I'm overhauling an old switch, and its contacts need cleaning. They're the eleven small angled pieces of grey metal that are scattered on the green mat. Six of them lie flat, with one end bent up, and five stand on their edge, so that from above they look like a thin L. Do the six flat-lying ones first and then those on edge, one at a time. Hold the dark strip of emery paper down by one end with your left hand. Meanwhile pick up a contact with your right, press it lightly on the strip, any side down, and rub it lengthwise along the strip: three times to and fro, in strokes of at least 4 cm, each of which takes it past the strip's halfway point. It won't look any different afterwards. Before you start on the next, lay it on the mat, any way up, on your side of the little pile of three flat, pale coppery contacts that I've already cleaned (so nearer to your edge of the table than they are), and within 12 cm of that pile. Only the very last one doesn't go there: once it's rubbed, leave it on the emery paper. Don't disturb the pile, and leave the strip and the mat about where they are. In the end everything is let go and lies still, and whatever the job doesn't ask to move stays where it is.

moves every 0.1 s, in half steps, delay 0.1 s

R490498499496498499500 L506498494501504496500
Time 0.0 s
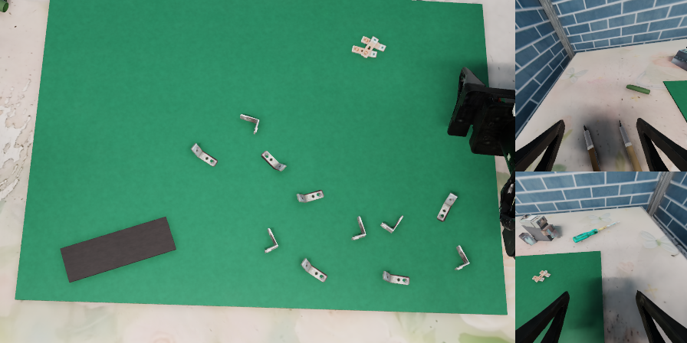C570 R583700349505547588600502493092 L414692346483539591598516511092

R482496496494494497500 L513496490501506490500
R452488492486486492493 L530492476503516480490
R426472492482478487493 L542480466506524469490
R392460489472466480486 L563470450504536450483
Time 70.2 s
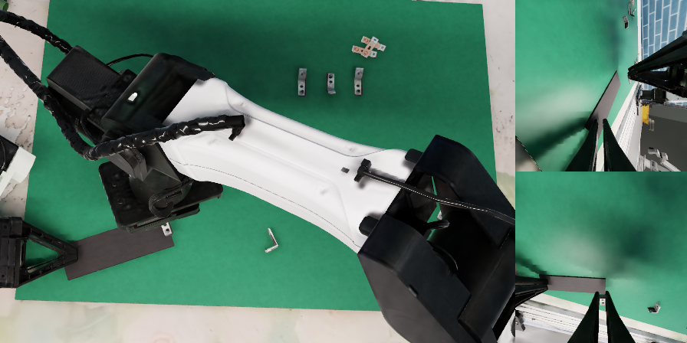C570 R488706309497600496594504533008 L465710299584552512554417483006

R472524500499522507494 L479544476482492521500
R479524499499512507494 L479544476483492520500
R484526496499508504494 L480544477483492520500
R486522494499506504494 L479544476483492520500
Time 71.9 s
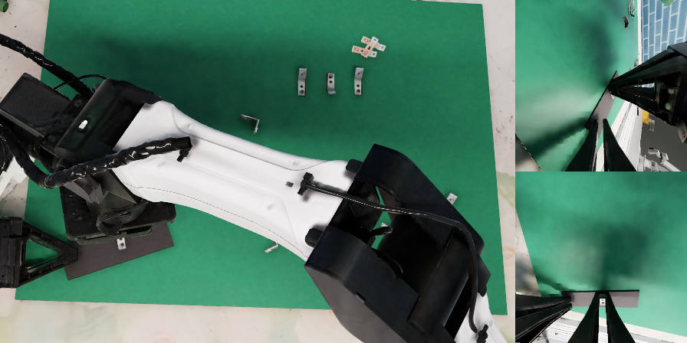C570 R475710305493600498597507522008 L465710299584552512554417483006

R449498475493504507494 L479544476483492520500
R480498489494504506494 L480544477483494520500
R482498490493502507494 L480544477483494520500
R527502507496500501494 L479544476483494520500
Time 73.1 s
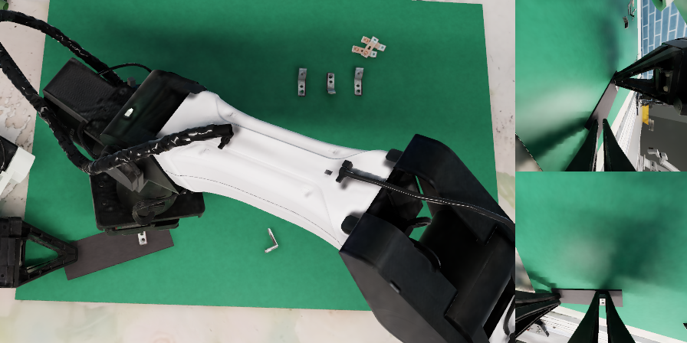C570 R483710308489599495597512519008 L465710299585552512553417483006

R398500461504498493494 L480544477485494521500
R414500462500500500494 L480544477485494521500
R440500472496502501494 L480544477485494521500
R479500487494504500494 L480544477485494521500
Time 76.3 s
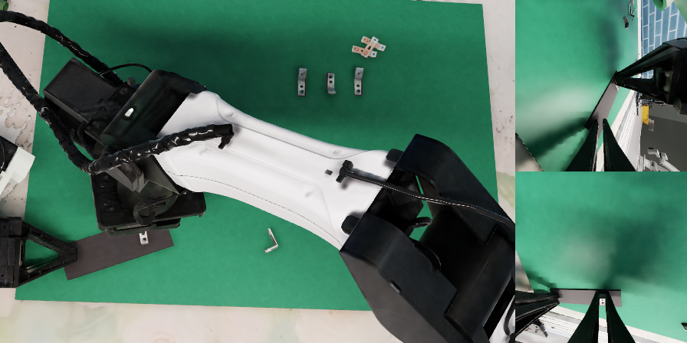C570 R483710308488599495597512520008 L465710299584552512554417483006

R520502508504498490494 L480544477483494520500
R520502508504498490494 L480544477485494521500
R520502508504498490494 L480544477485494521500
R518502507503498492494 L480544477485494521500
R518502507503498492494 L480544477485494521500
R511478506503500492494 L480544477485494521500
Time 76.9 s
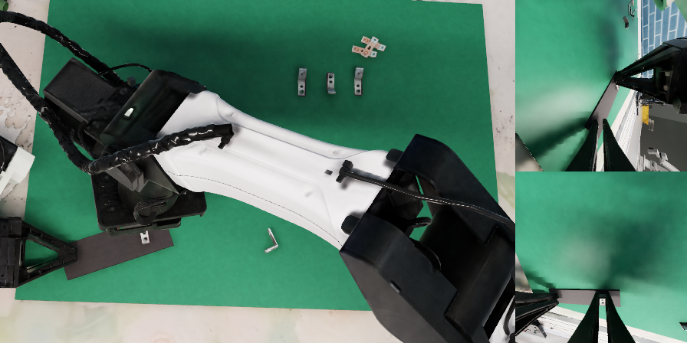C570 R484710308489599495597512521008 L465710299584552512553417483006

R504456501503500492494 L480544477485494521500
R509438508503500494494 L483538480486494517500
R511428514503502500494 L486532483487496516500
R540440528500504500494 L490526484490496513500
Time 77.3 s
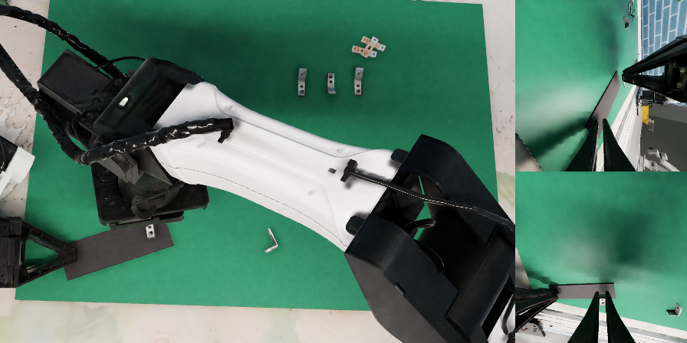C570 R485707309494600496598507521008 L465710299584552512554417483006

R564444544501506501494 L494518489492498509500
R598448575503510503494 L496514490493498507500
R622450590507512504494 L499508493494500503500
R643460597507512501494 L499510493494500503500
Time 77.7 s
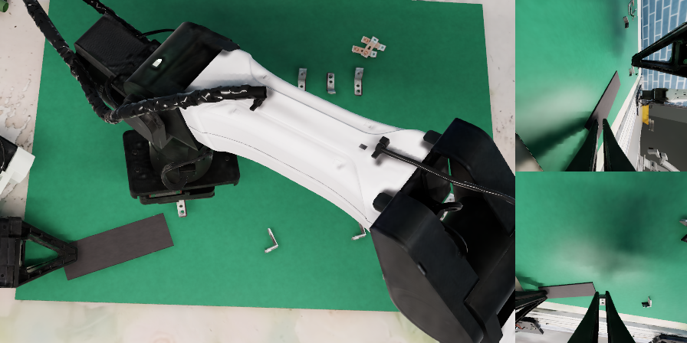C570 R496704316497600494599503516008 L465710299584552512554417483006

R649468600507510501494 L499510493494500503500
R649470603507508501494 L499510493494500503500
R650472604508506500494 L499510493494500503500
R645472598508504500494 L499510493494500503500
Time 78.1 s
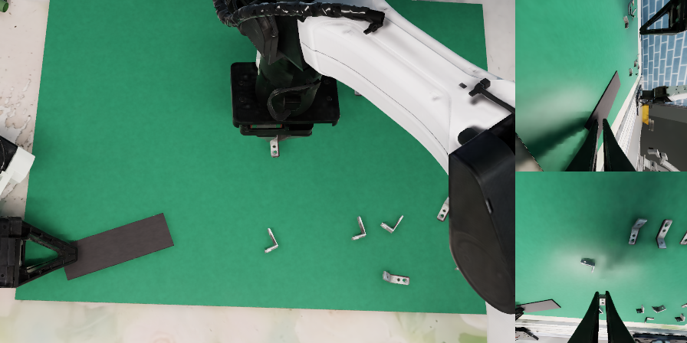C570 R522703333499600495600501504008 L465710299584552512554417483006

R636472596508502500494 L499510493494500503500
R609484586508500500494 L499510493494500503500
R591506573506500500494 L499510493494500503500
R561524546 L497510492496500504500
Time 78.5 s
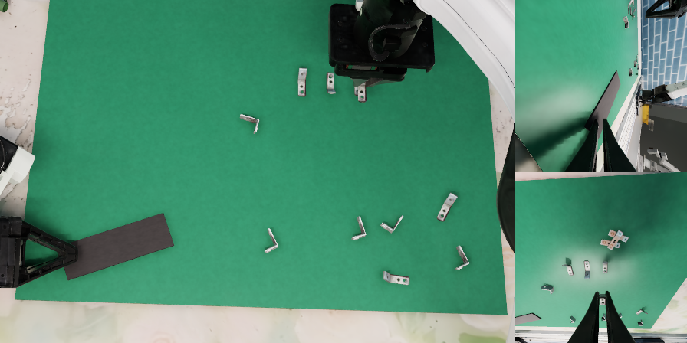C570 R545702348501600498600499497008 L465710299585552512553417483006

R537528534 L497510492496500504500
R513520530506494503494 L497510492496500504500
R502514527510496504494 L497510492494498506500
R496510521510498504494 L497510492494498506500
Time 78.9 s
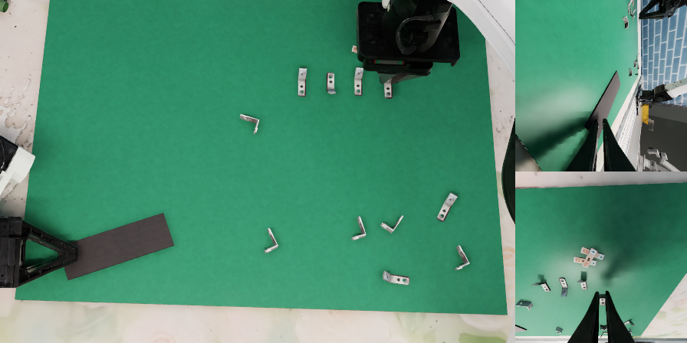C570 R551707351502600496600498498008 L465710299585552512553417483006

R499510516507500504494 L497510492494500503500
R499510510 L497510492494500503500
R499510510 L497510492494500503500
R500510508 L499510493494500503500
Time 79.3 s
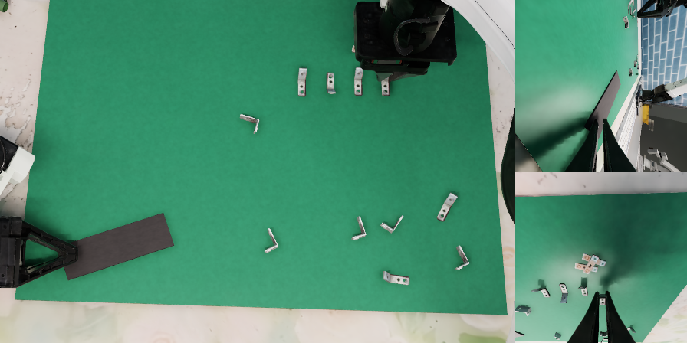C570 R551709352502600498600498498008 L465710299585552512553417483006

R500510508 L497510492494500506500
R499506507 L497510492496500504500
R500504508 L497510492494500503500
R500502506 L497510492494500503500
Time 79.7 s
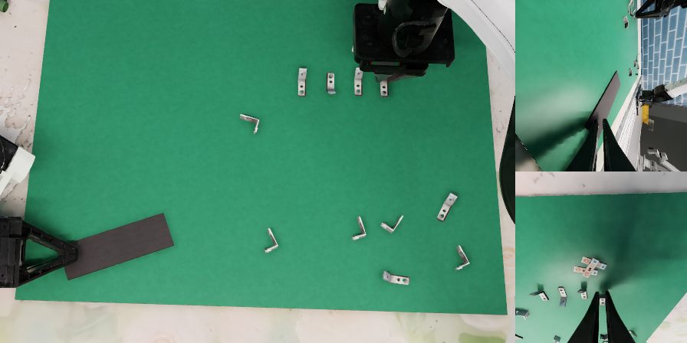C570 R551710353501600498600498498008 L465710299585552512553417483006

R500502506 L497510492493500504500
R500502506 L497510492493500504500
R500500506 L497510492496500504500
R501500504 L497510492496500504500
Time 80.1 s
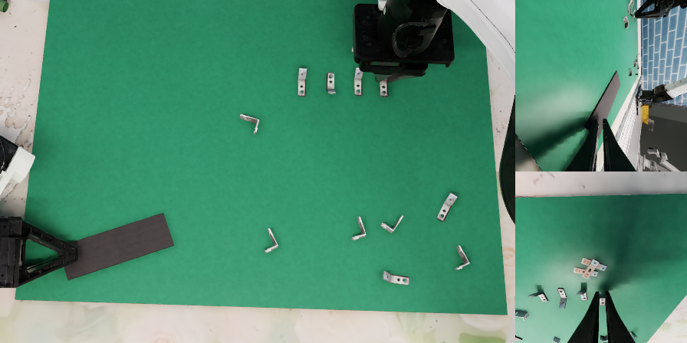C570 R551710353501600498600499498008 L465710299585552512553417483006

R500500503 L497510492496500504500
L497510492494498506500
L497510492494500506500
L497510492494498503500
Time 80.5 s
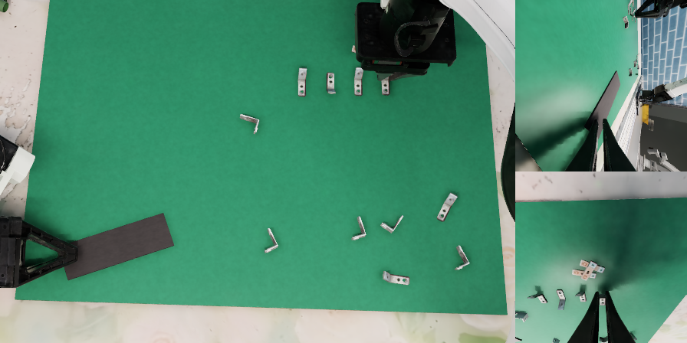C570 R552710353501600499600499498008 L465710299585552512553417483006

L497510492494498503500
R497498500500500500514 L497510492494500503500
R497496500500500500512 L497510492494500503500
R499480501500500500509 L497510492493498504500
R500464500 L497510492494500503500
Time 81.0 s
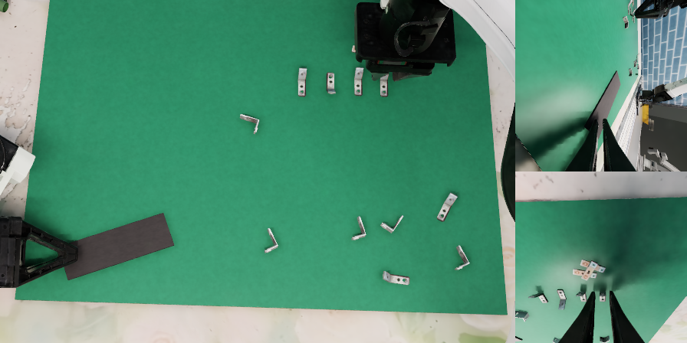C570 R552710353501600499600499498019 L465710299585552512553417483006

R499448493500494500500 L497510492493500504500
R497436486503488500500 L497510492494500506500
R497436460503470500500 L497510492493498504500
R497432441504458501500 L497510492494498503500
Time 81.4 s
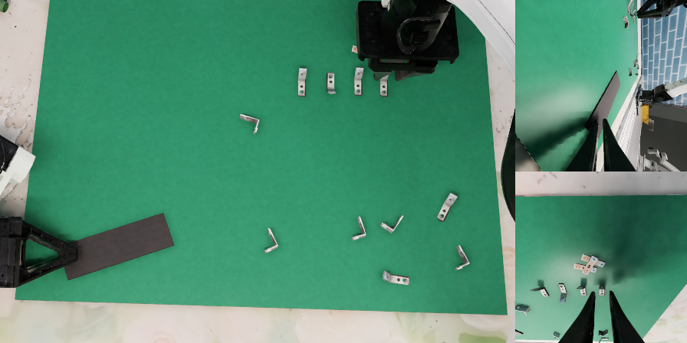C570 R552708352501600497600499501019 L465710299585552512553417483006

R495444408506436503505 L497510492493498504500
R490462388506418503505 L497510492494500503500
R485478373506400503500 L497510492493498504500
R483484376508392503500 L497510492493498504500
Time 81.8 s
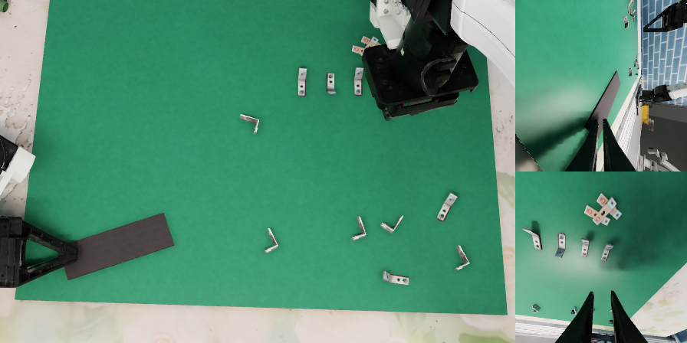C570 R553703336502600495595500530023 L465710299585552512553417483006

R483486378511386506500 L497510492493498504500
R483486381511386506500 L497510492494498503500
R485490387510388507500 L497510492493498504500
R485492390509392506500 L497510492493498504500
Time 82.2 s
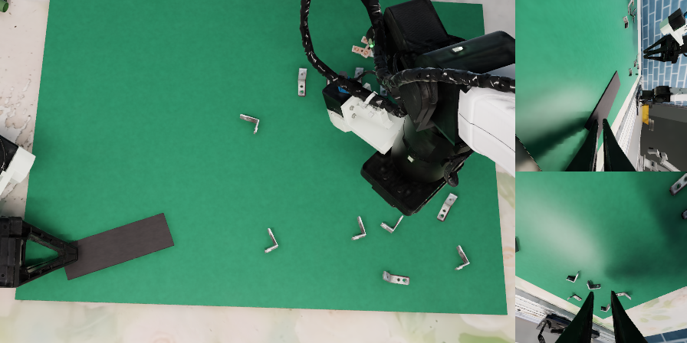C570 R551703313502600496566502575023 L465710299585552512553417483006

R490498405507406504500 L497510492494498503500
R488502418507420504500 L497510492493498504500
R493502445504442504500 L497510492493498504500
R494502463503458503500 L497510492494498503500
